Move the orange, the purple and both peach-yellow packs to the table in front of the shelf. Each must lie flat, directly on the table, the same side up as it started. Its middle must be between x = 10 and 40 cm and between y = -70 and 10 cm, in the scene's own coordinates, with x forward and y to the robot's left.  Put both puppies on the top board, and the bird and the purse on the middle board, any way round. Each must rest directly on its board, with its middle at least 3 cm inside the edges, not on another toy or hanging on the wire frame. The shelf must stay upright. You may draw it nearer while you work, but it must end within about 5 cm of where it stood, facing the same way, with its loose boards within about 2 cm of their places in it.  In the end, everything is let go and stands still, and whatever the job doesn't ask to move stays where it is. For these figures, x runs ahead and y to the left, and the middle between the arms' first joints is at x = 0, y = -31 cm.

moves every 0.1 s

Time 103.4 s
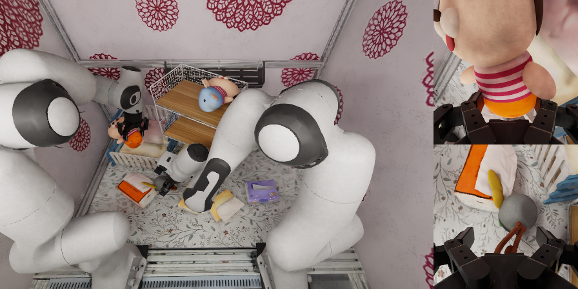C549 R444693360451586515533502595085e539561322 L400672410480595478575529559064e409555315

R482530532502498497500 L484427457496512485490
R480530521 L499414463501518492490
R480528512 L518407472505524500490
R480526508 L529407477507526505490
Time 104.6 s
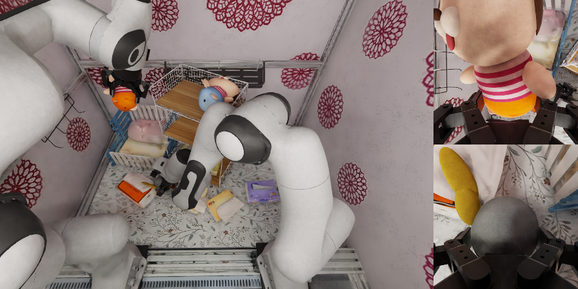C549 R435713368455588513530501595085e522576332 L424598392456589515590544502063e421554266

R493493504502501503500 L561432498502531509490
R494493504502501503500 L568441506498534503490
R495494503502501503500 L572462518491535493490
R497496501 L574480529484536486490
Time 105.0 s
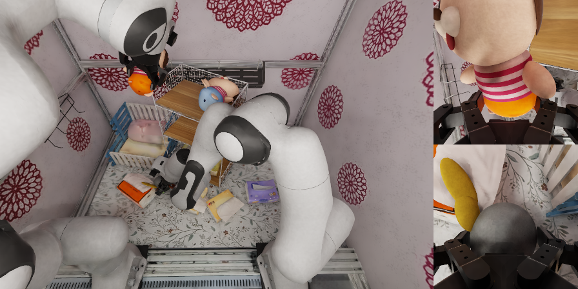C549 R434712369453587515531500595085e522576332 L445582390462587530584547471063e421554264

R499498500 L567503537480532482490
L560518542479529482490
L542537537484519486490
L529548530490512491490
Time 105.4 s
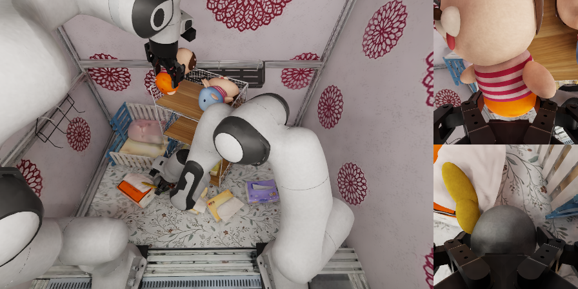C549 R433711369453587516531500595085e521576332 L460588398482596521578527443063e419551277

L518547520495506495490
L511543511498503497490
L506535505
L504528503
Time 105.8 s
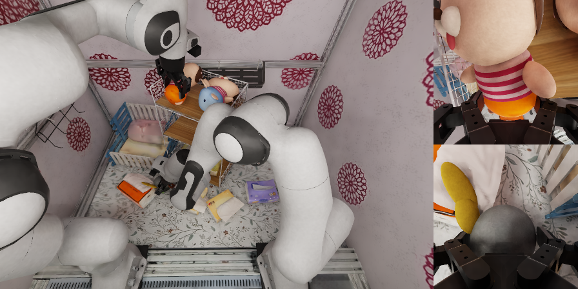C549 R433711369453587516531500595085e522576332 L463601402485597518576523439063e419551282

L503519502
L502513501
L502512500500500499522
L502512500500500499522
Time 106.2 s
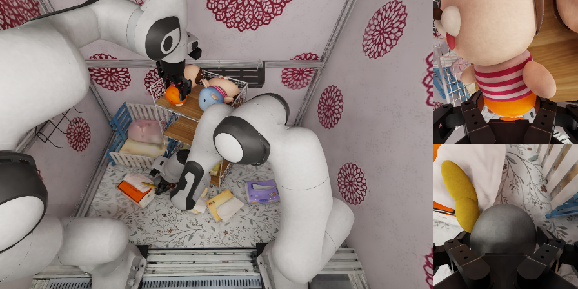C549 R433711369453587516531500595085e522576332 L464603402485597520576524439063e419551281

L502509500499500499522
L502506501500500499515
L504493500500500498506
L505482499
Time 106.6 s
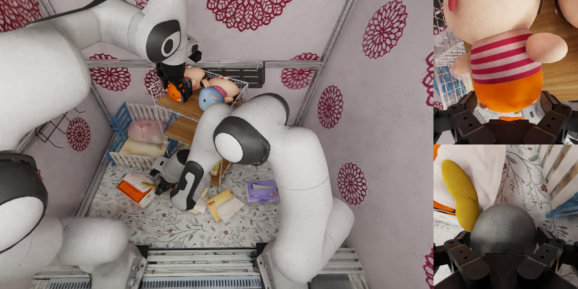C549 R434712369453587516531500595085e522576332 L463604402485597519576523439085e419551281

L507464496
L507448493
L506443494
L506444496
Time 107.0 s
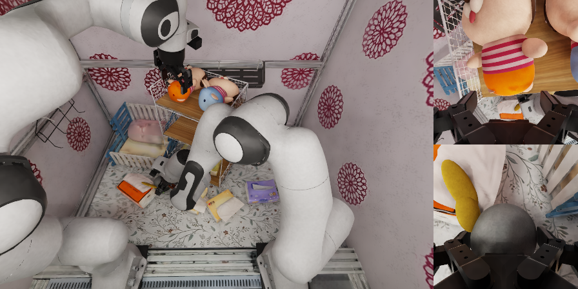C549 R434712369453587516531500595085e522576332 L464594400486597520576524439085e419551281

L504462499
L504480502
L503493505
L503500506
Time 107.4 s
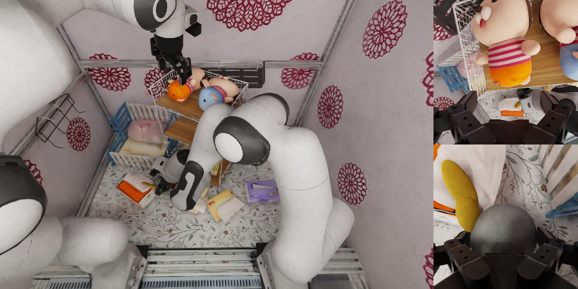C549 R434712369453587516531500595085e522576332 L465584398486597521576524440085e419551281

L503500506
L503499505
L503498504
L502498503
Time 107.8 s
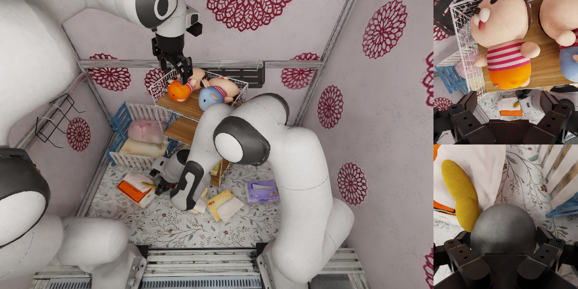C549 R434712369453587516531500595085e522576332 L466585399487597519576522439085e419551283

L500498502
L498499501
L498499500
L498499499
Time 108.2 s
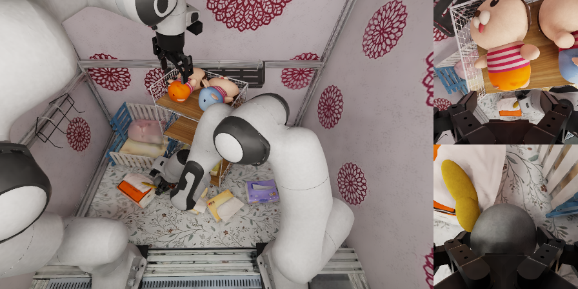C549 R434712369453587516531500595085e522576332 L466585400487598518576521438085e419551285

L498500499
hold
hold
hold
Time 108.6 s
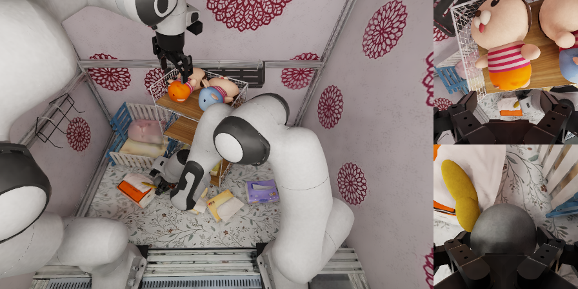C549 R434712369453587516531500595085e522576332 L466584400487597519576522438085e419551285

hold
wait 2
R500499500500500500460
R500498500500500500460
R500498500500500500460
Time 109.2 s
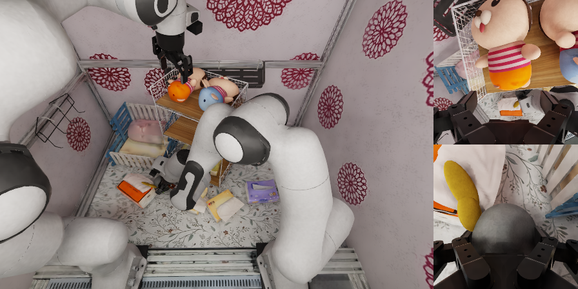C549 R433711369453587516531500595071e522576332 L466584400487597519576522439085e419551285

R500499500500500500460
R501500500500500500460
R501500499500500500460
R502483499500500500460
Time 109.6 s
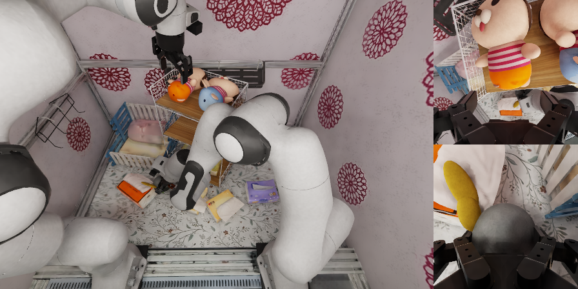C549 R433711369452587516531500595070e522575331 L466584400487597519576522439085e419551284

R504466499
R507449493
R513438487
R518438480
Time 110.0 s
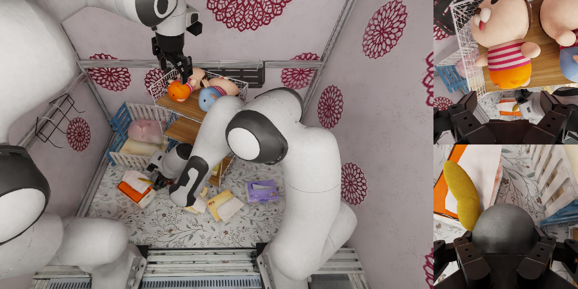C549 R433698368450585516530500595070e529568328 L465585399486597519576522439085e419551284

R522443475499501497490
R520463480499502497490
R517481488499502496490
R512495495499502497490
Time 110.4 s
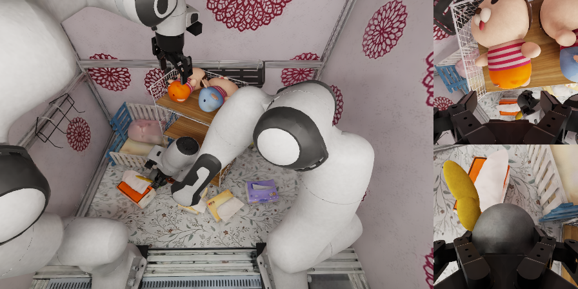C549 R437686362451586516530499595070e538560319 L465585399486597519576522439085e419551284

R507501498498502498490
R503502499498502498490
R502502500498502499490
hold
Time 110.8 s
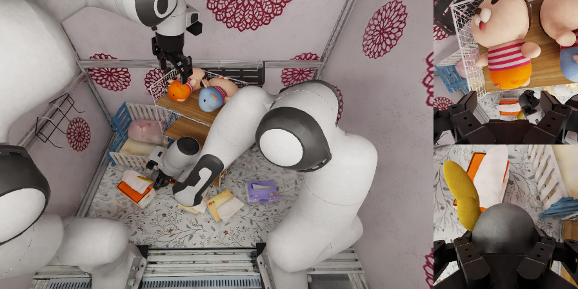C549 R438686362452586516531499595070e539559319 L465585399486597519576522439085e419551284

hold
hold
R498499500
R498499500
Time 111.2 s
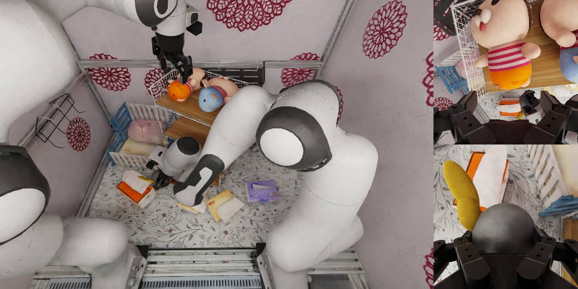C549 R438687362453587516532500595069e539559319 L466585400487597519576522439085e419551284

R498499501
R498499501
R498499502
R498499501
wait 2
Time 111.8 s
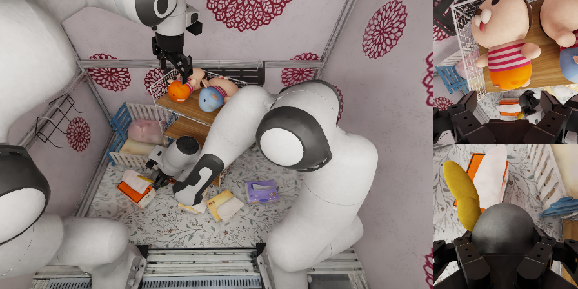C549 R438686362453587516532500595069e539559318 L466585400487597519576522439085e419551284

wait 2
R503484502500508496490
R507467504501516493490
R511448509503525490490
R510449507505522492490
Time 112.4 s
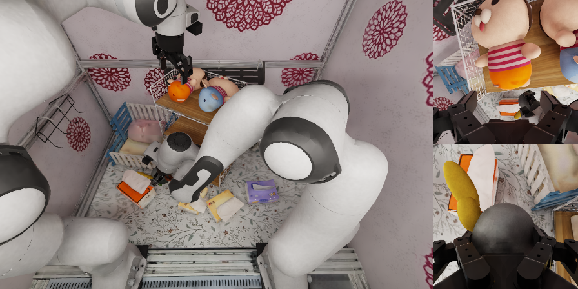C549 R439683364460590520542499591069e539557312 L466585400487597519576522439085e419551284

R514438510507526491490
R520441516510529489490
R525443524513532487490
R524443528517533488490
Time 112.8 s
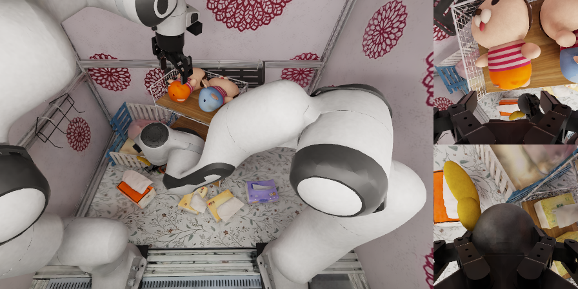C549 R445663369483590540567481572069e546552298 L466585400487597519576522439085e419551284

R521446529519533490490
R517449526522532492490
R513453522523531494490
R509458515525531497490
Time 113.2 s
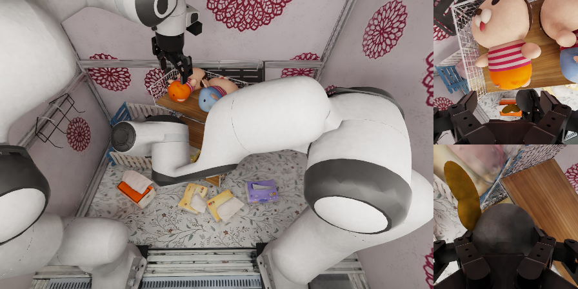C549 R453646378509578562583459539069e547551294 L465585400487597519576522439085e419551284

R505462509525530499490
R501476500527530501490
R498489493527529503490
R496509486528528505490
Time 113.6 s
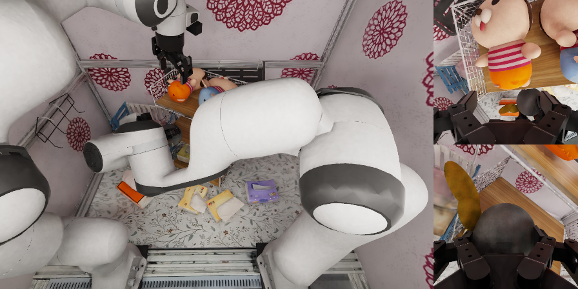C549 R458634380529559575589454502069e544552294 L465585400487597519576522439085e419551284

R496524481528527506490
R503531494524522505490
R510534509519518504490
R522529536511512502490
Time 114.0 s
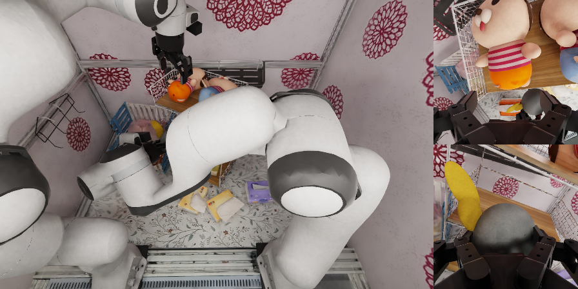C549 R461638378546537581587465467069e534556301 L465585400487597519576522439085e419551284

R533523556504507501490
R539517566500504500490
R541516568
R536518556497499499490
